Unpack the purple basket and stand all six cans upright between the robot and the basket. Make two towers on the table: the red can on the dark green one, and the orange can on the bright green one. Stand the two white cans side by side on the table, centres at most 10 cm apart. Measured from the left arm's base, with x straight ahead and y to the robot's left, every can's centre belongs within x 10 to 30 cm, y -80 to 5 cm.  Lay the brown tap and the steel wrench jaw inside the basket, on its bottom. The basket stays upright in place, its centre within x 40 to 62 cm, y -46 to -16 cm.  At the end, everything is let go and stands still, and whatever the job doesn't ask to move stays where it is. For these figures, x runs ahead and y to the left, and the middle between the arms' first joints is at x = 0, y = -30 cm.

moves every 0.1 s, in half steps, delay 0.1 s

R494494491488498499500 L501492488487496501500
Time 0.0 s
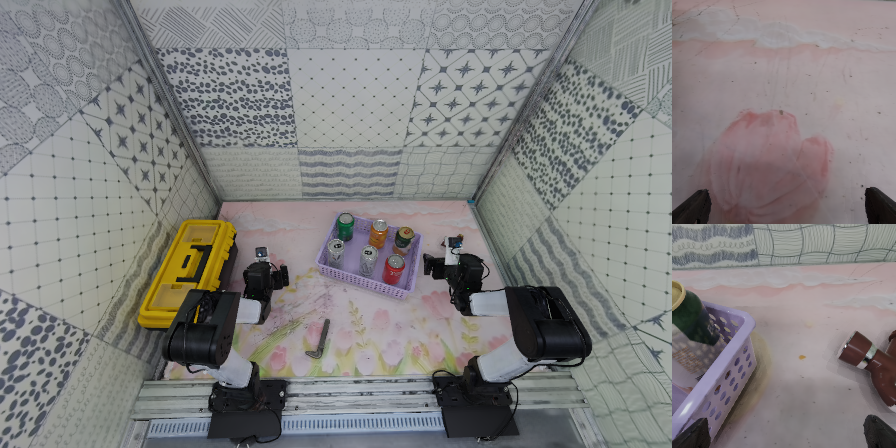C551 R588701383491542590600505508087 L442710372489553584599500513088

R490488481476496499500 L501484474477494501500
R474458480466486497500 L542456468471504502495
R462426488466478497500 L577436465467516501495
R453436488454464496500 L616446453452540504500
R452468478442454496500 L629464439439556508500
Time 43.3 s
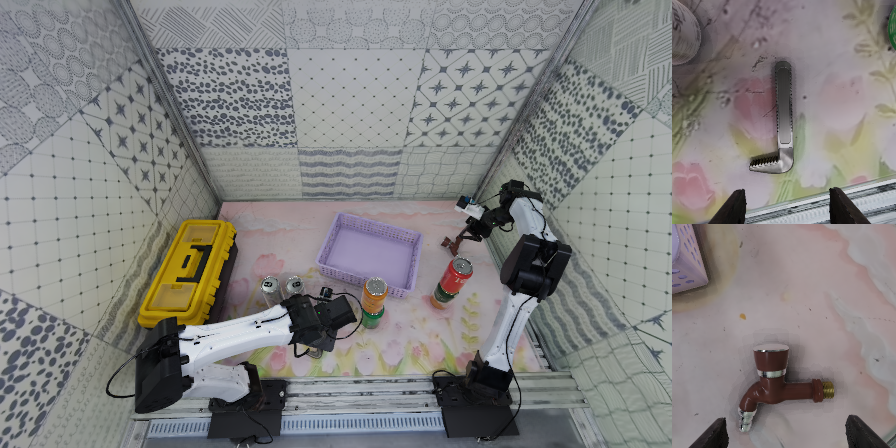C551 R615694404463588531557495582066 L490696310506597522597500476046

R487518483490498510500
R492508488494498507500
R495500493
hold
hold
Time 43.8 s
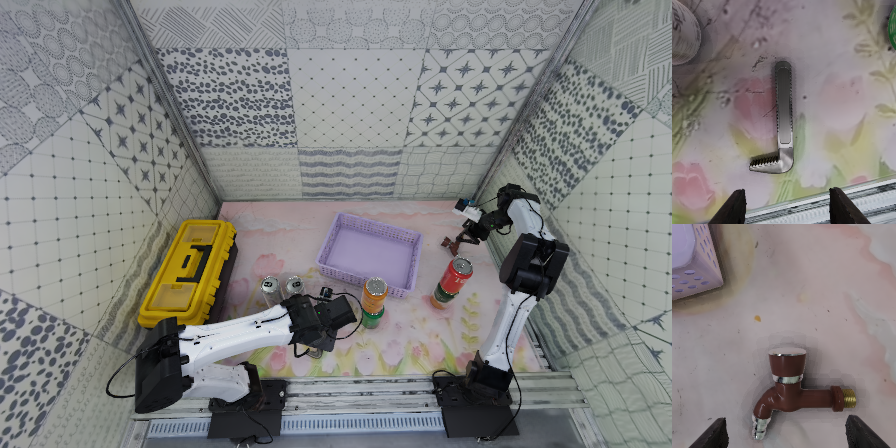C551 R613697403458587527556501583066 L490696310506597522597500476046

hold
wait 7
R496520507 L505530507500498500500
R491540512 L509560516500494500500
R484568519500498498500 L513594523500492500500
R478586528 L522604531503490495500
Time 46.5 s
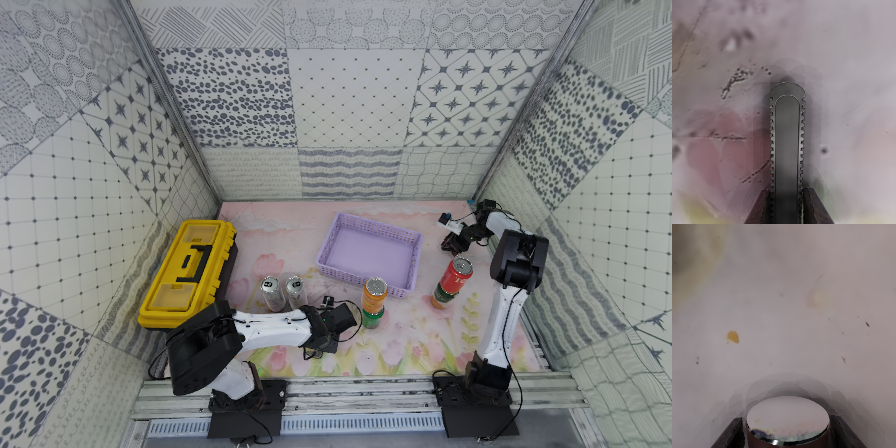C551 R607720407458587526555502583042 L491720315504597522598501480017

R502498502500500498484 L502500500500498500484
R502498502500500498484 L496470501497502504490
R502498502500500498484 L487442501494506509490
R493468492498504500490 L494408529494508511490
R483436482493508503490 L497388553492510511490
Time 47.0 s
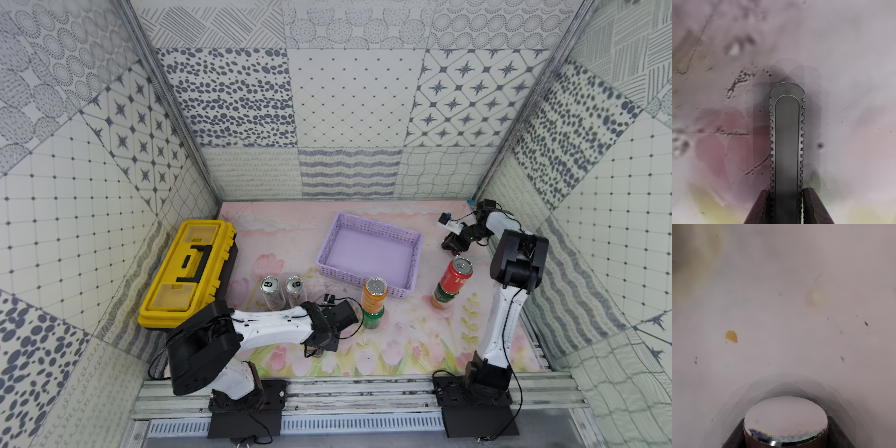C551 R607720407458587526555502583038 L491715316502598520598502479017

R456396474496518501490 L507380583495508505490
R433354469500526500490 L513386595495508505490
R409320466506536499490 L516408608494508507490
R400310471513544499490 L524422618495510505490
R389336474512554501490 L528448627495508505490
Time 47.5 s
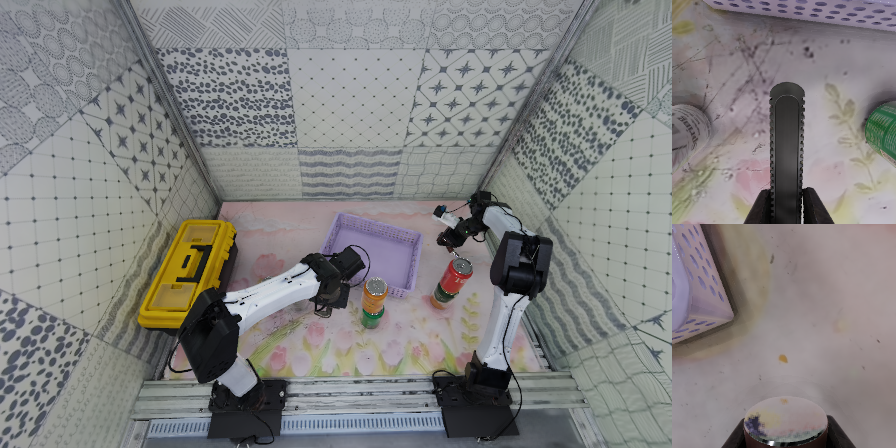C551 R596704402462589527565504576037 L498692338504598522598500480017

R380366479512560502490 L531464633495508503490
R363424500507560504490 L533486634495508503490
R351466518507560504490 L533498634495506503490
R352498532513556507490 L537510633500506498490
R357514537517552508490 L543518634508504493490
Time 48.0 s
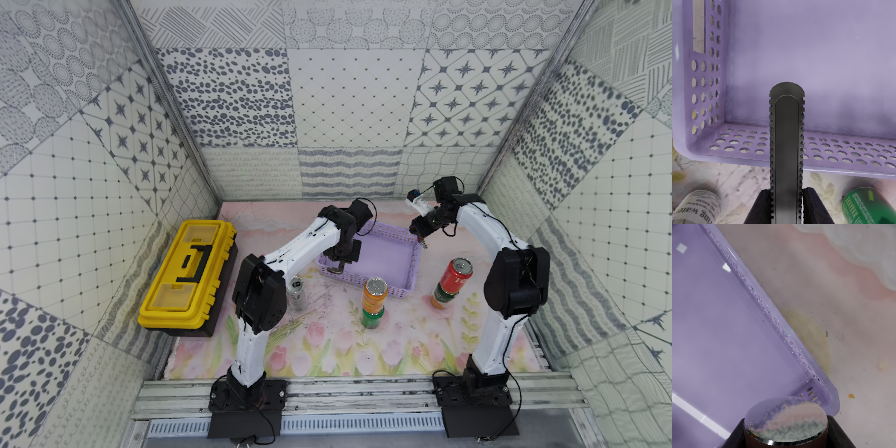C551 R564686399473588538582501557037 L507687370505597522598500479017

R398550536519544508490 L534552599508504493490
R433576529517536508490 L526580571509502494490
R472598515513530507490 L510602531505502497490
R496602511511524504490 L506610518503502496490
R503582507510516502490 L501592506500502498490
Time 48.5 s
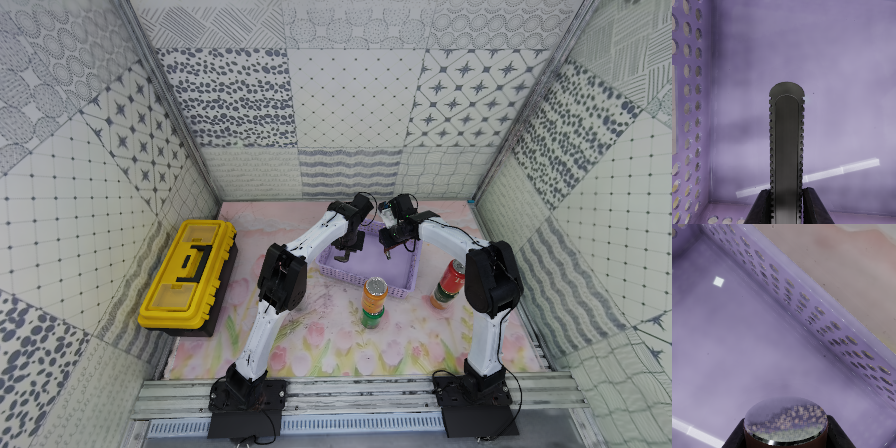C551 R545703398480588543591501542037 L511702385506597523598499479017

R505562505508508502490 L498572502500500500490
R499528512510502502490 L501544504
R495508515511500504490 L503530507
R494502517511500504490 L505526507
R498506512509500504490 L503530505
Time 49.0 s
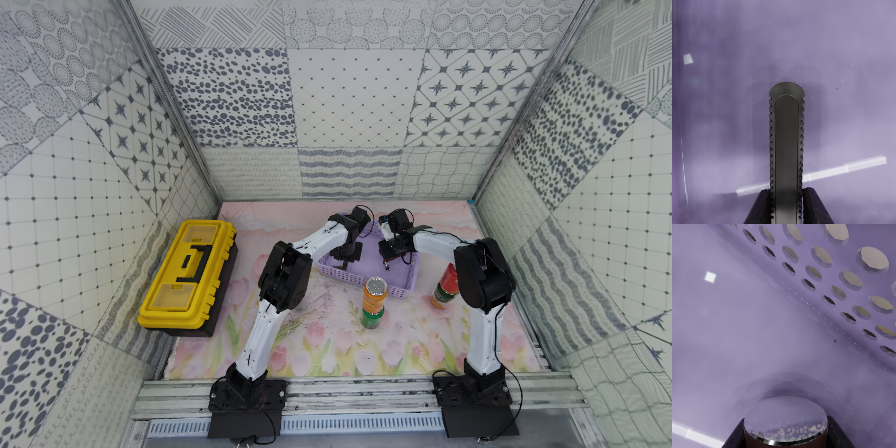C551 R546716397483589542593500538037 L510714384505598521598500479017

R498512512507500504490 L503530507
R495516513506498501490 L504532509500498500490
R495508513505498503490 L504524509
R497498514507498504490 L503516507
R498496510505500503490 L504502509
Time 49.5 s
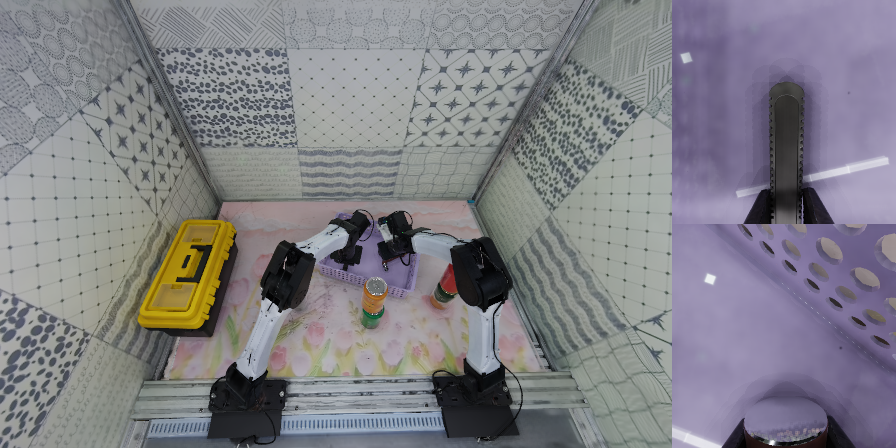C551 R546719397483589542593500538037 L510719384504598520598500479017

R500496510506500501490 L502500509
R500496510506500501490 L502500509
R498496510506500501490 L502500509
R498496508 L502500509
R499496506 L503500507
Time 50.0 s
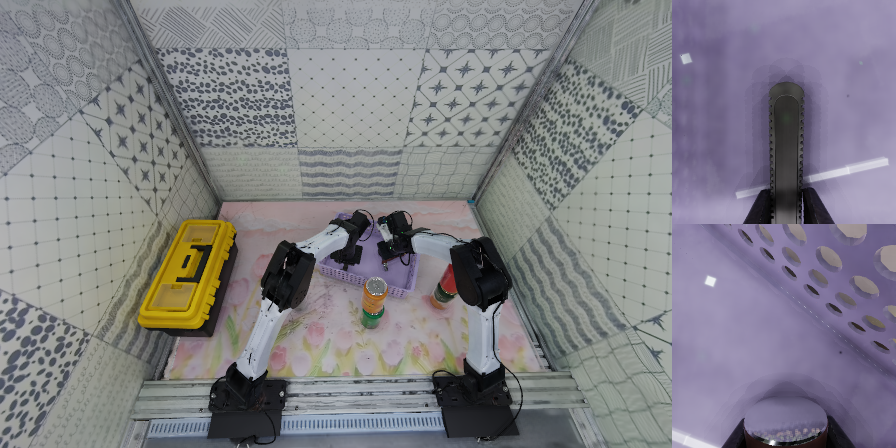C551 R546719398482588543593500538037 L510719385505598521598500479017

R502496502 L501498504
hold
hold
hold
R500496500
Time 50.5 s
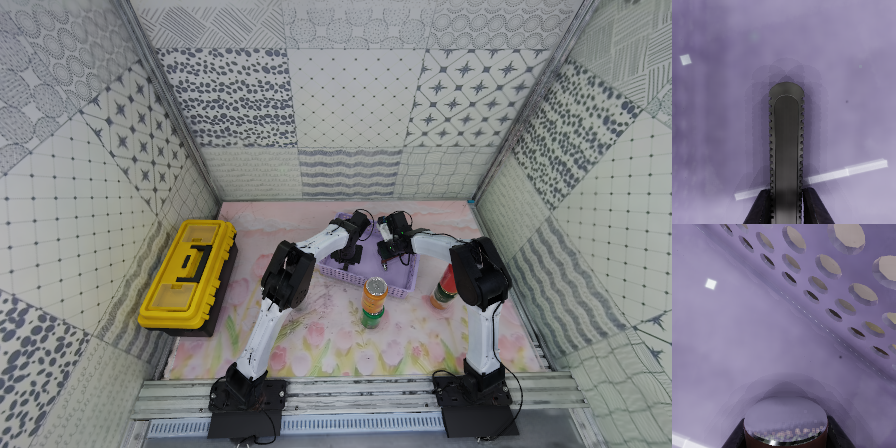C551 R545719398482588544593500538037 L510719385505598521598500479017

R500496500
hold
R500496500
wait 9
R500498500500500500524 L500500500500500500521
R500500500500500500524 L500500498500500500521
R500500500500500500518 L500500498500500500518
L499500496
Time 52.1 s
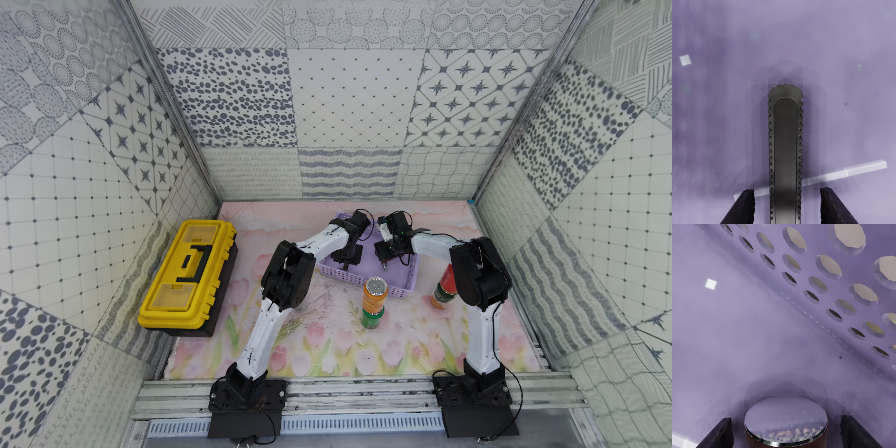C551 R545719398482588544593500538060 L511719385505597522598499479036

R504470489494500499500 L489466483493500505500
R510440480489500496500 L482432470488500508500
R517390479491504496500 L480384469491500506500
R522348484496506499500 L480354469493500505500
R539354480500512500500 L478354467498500500500
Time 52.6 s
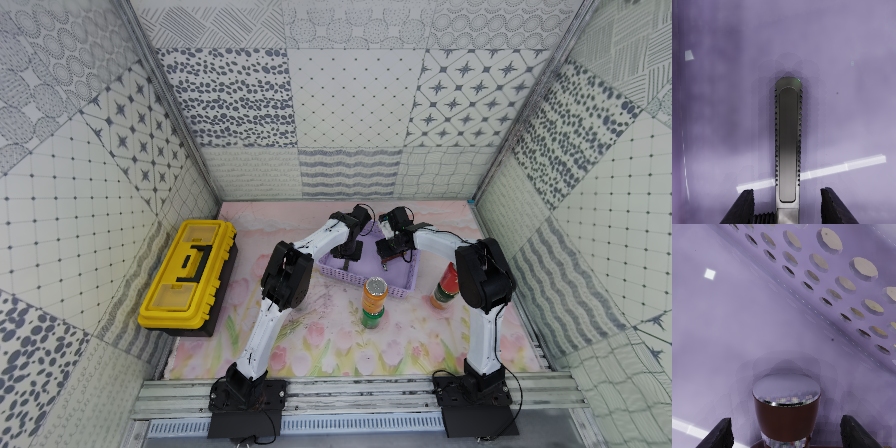C551 R546711396483590540593500538060 L510710385504598520598501480037

R560384468498518498500 L478372461502500498500
R578432467498520500500 L475416452498502500540
R585462475500518500500 L480448457495502503540
R571486482500514500527 L485480466495502505531
R554498487498510502527 L489498473493502505511
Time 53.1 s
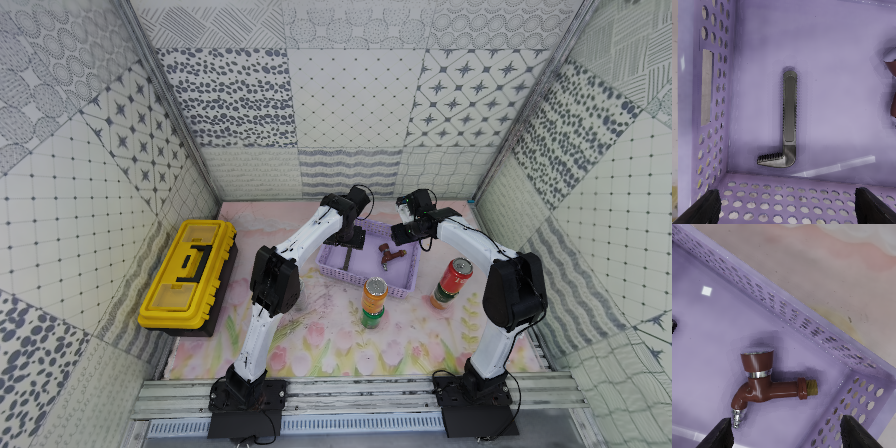C551 R558689394486588546596499530067 L508689382506597524598498480078

R526500493500504502514 L490500478495500503506
R509502494 L492494482
R501500494 L494494482
L495490487
L497490487
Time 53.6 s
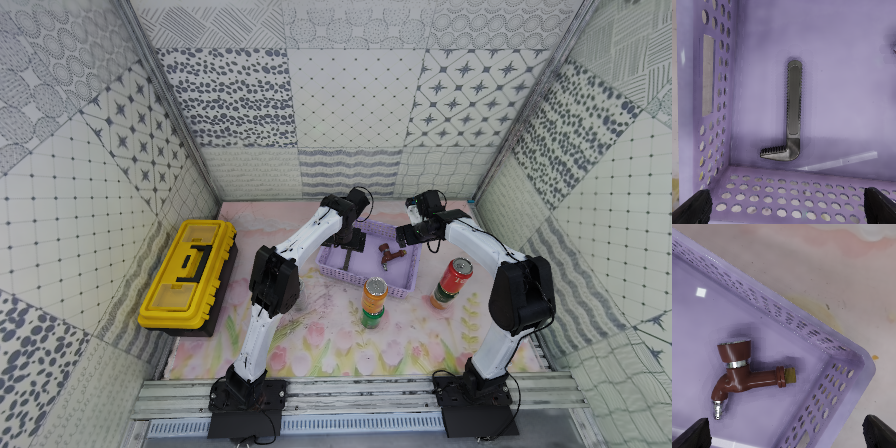C551 R563690393488588546597499526086 L506690381505597522598499481086

L498494491
L499500494
L501504496
L501504496
hold
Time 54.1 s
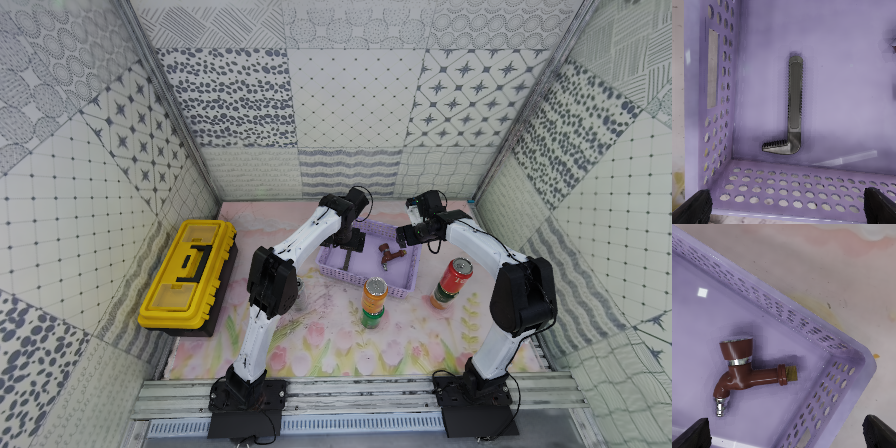C551 R563689392488588546596500526086 L506689380505597522598499480086

hold
hold
hold
hold
hold
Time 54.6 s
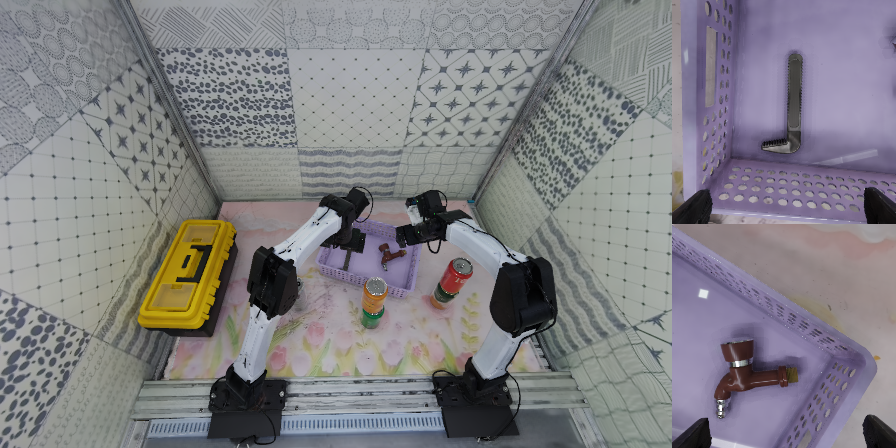C551 R563689392487588547596500527086 L506689379505598521598500480086

hold
hold
hold
hold
hold
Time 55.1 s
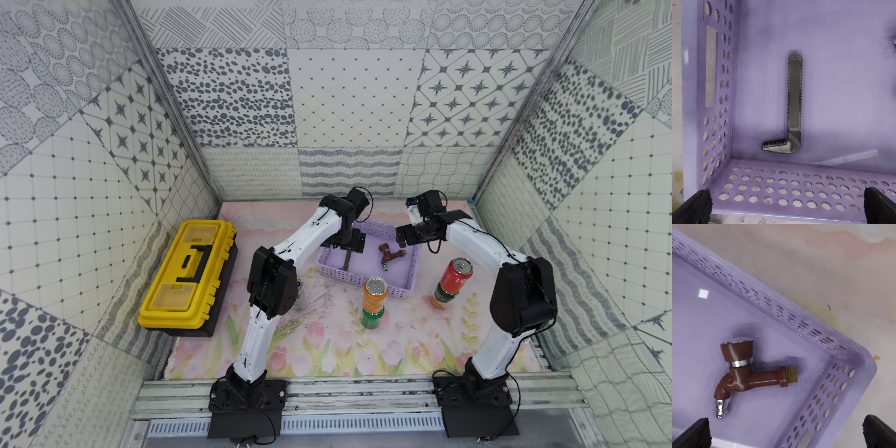C551 R563689392487588547596500526086 L506689379505598521598500480086

hold
hold
hold
hold
hold
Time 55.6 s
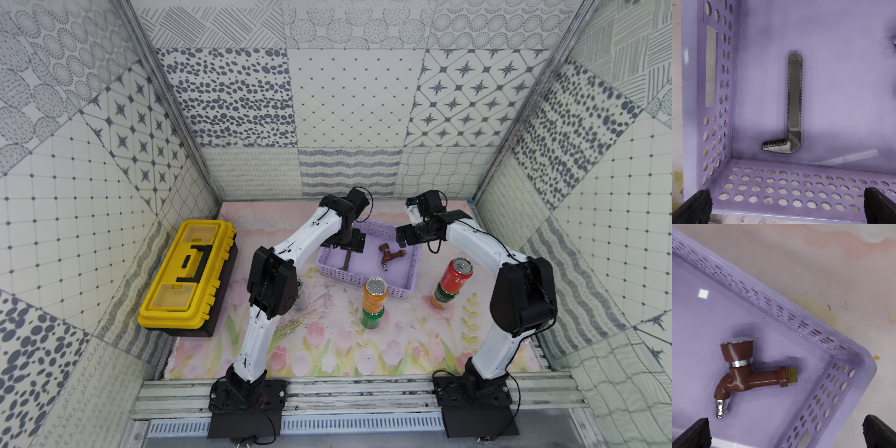C551 R563689392487588547596500526086 L506689379505598521598500480086

done
